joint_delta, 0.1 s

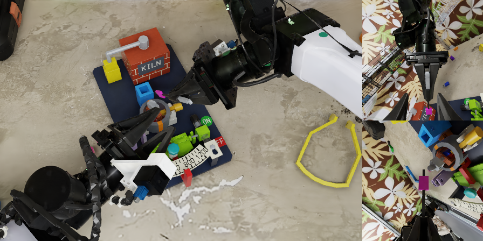R joints 26 109 91 -46 -48 63, 336 4 178, -7 80 -60, -45 -56 -70, 11. L joints -46 80 17 71 -1 48, 262 32 216, 69 -71 13, -41 -54 -74, 38. Camera 11 17 709, 46 -3 -89, -3 -100 2

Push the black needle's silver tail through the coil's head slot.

R500477499495486494489
